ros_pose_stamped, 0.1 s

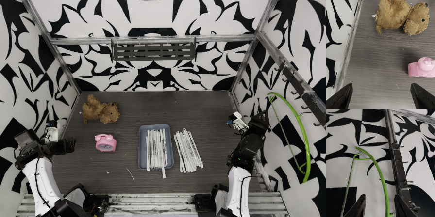R 267 -482 332, 76 -62 21, -7 24 97, 40. L 229 412 187, 69 6 -72, 9 -100 1, 83. Camera -144 -61 894, 63 0 -78, 0 -100 -1
right_pose: {position: {x: 0.2670, y: -0.4815, z: 0.3317}, orientation: {x: 0.548, y: 0.309, z: 0.282, w: 0.725}}
right_gripper: {position: 0.0401}
left_pose: {position: {x: 0.2290, y: 0.4115, z: 0.1873}, orientation: {x: -0.927, y: -0.043, z: -0.372, w: 0.013}}
left_gripper: {position: 0.0834}

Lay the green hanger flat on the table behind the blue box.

right_pose: {position: {x: 0.2187, y: -0.5154, z: 0.3546}, orientation: {x: 0.524, y: 0.254, z: 0.166, w: 0.796}}
right_gripper: {position: 0.0394}
left_pose: {position: {x: 0.2290, y: 0.4116, z: 0.1873}, orientation: {x: -0.927, y: -0.043, z: -0.372, w: 0.013}}
left_gripper: {position: 0.0837}
